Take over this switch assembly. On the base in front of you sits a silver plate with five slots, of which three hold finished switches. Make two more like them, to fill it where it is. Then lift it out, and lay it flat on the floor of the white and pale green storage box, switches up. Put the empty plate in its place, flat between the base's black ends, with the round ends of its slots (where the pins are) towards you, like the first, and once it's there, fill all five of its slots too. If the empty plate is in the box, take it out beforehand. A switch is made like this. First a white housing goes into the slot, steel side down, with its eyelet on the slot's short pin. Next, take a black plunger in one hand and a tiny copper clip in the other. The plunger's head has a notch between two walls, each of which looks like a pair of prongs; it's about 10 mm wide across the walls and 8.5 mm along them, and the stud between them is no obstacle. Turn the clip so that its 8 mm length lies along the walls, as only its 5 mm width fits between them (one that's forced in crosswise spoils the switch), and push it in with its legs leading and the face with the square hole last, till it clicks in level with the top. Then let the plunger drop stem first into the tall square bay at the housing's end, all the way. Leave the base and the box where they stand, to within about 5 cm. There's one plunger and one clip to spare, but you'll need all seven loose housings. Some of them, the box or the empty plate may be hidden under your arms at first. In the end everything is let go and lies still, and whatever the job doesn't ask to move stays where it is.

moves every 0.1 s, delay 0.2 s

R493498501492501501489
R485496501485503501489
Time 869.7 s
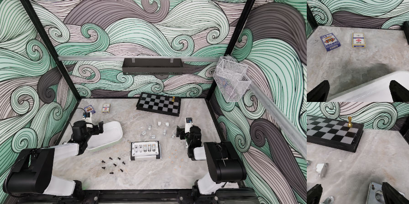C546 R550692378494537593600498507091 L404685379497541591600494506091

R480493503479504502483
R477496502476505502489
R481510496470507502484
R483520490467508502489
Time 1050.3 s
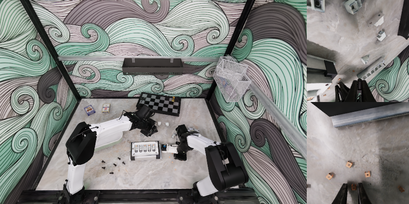C546 R533713331478598502514501599017 L504689366551582525548449572007

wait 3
R500498502
R500496503
R500496503
R499496502
R499497503
R499498503
R499499503
R499499503
R499499503
R499499503
R499499503
R499499503
R499499503
R499499503
R499499502
R499499502
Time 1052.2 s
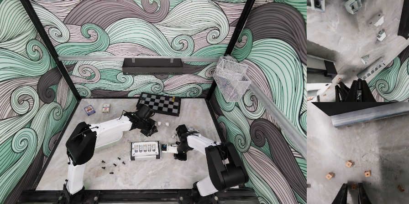C546 R533713331478598502514501599017 L504689366551582525548449572007

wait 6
R500499499
R500497499
R500497499
R500498498
R501500498
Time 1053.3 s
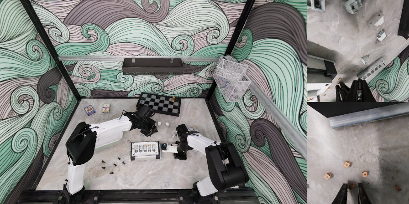C546 R533712332478597503514500599017 L504689366551582525548449572007

R501501497
R501502497
R501503497
R501503497
R500503497
R500503496
R501503496
R501503496
R501503496
R500503496
R501502497
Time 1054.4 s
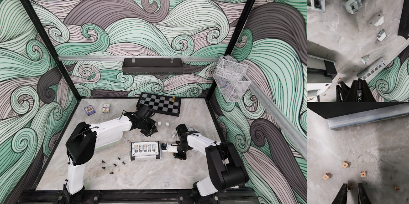C546 R533712332478597503514500599017 L504689366551582525548449572007

hold
hold
hold
R500500500500500500483 L496499505
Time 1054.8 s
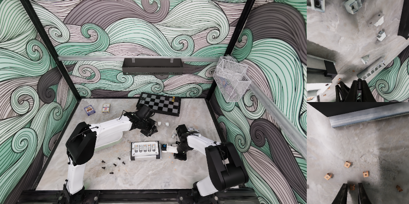C546 R533713332478598503514500599017 L504689366551582525548449572007

R500500500500500500483 L493498510501499500494
R500500500500500500495 L496500504
R500500500500500500495 L500501498500500501494
R500500500500500500495 L502501496
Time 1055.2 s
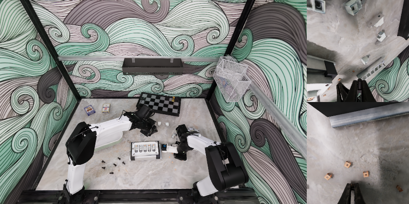C546 R533713332478598503514500599006 L503689367551583525547449572007

L502499498
R496495500500500502495 L502499498
R493489501500500505495 L502499498
R490478505506500510495 L502499499
R488467510513501515495
R485459516519502519495
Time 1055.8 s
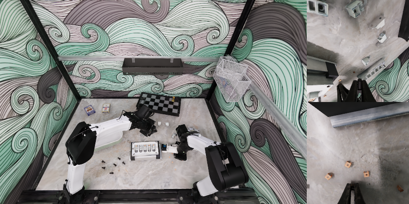C546 R532712331477597503514501599006 L503690367550583524547450572007

R483459516520501520495 L501498501
R480462519520500520495 L501498501
R479462522521500520495 L501498501
R477462525523501521495 L501498501
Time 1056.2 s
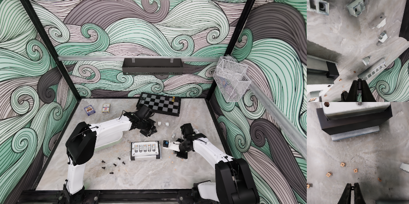C546 R529701335462590522518484597006 L503690366550583524548450572007

R476461527523501521495 L501498501
R475461529523502522495 L501498501
R473460531524501522495 L501498501
R472460531525501523495 L501498501
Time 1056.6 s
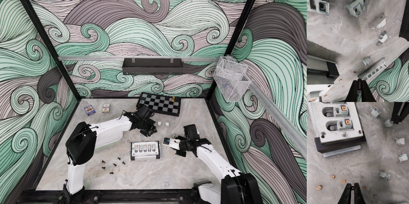C546 R524693341448576539523469592006 L503690366550583524548450572007

R471458532526501523495
R471470527521502522495
R472482522515502520495
R474486522514502519495
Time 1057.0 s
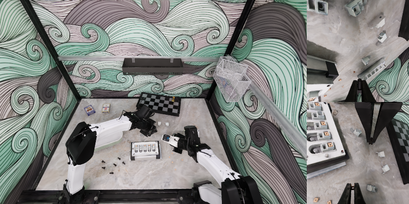C546 R518688348438558553533458585006 L503689366550583525548450572007

R476481524516502518495
R478473526519502517495
R483469523518502514495
R486470521518502512495
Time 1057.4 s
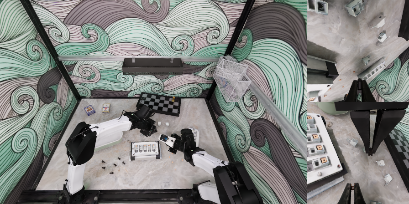C546 R511692351432547557540459582006 L503689366550583525548450572007

R488473518516502511495
R489479516514502510495
R490481515513502509495
R491480515514502509495
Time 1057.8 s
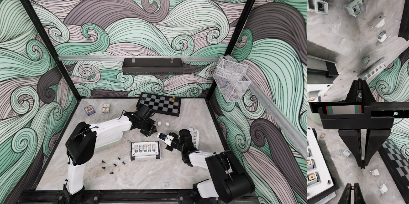C546 R508690355430536561545456578006 L503689366550583525548450572007

R491480514514501509495
R492480512512501508495
R494478509511501507495
R496478507509501505495
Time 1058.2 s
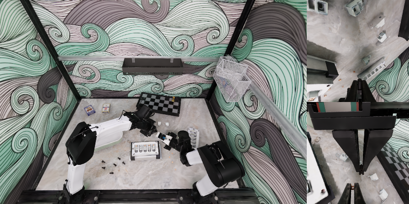C546 R506690358428528564548454574006 L503689366550583525548450572007

R497481505507501504495
R497485504506501503495
R497486504505501503495
R498488503505500503495
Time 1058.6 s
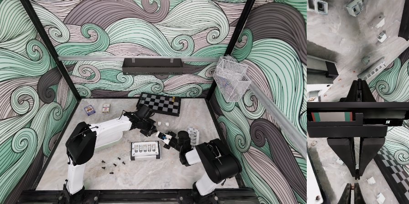C546 R505688359428525565549452573006 L503689367550583525548450572007

R498489502504500503495
R497490502504499502495
R498496500
hold
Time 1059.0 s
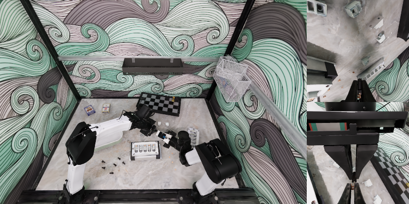C546 R505685360428520567551450570005 L503689367550583526547449572007

hold
R500502500
hold
hold
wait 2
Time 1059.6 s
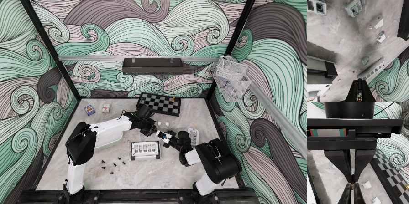C546 R505685360428520566551450570005 L503689367550583525547449572007

hold
hold
hold
hold
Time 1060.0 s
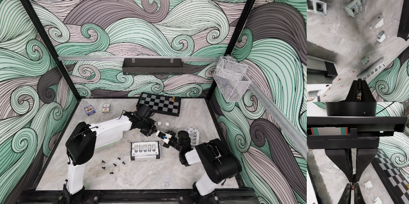C546 R505685360428521566550451571005 L503689367550583525547449572007

R499499501
R499500503
R499501504
R500503504
R499505504
R498504504
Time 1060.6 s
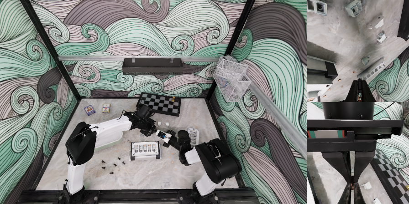C546 R504685360428521566550451571005 L503689367550583525548450572007

R498503504
R498502504
R499502503
R499501502
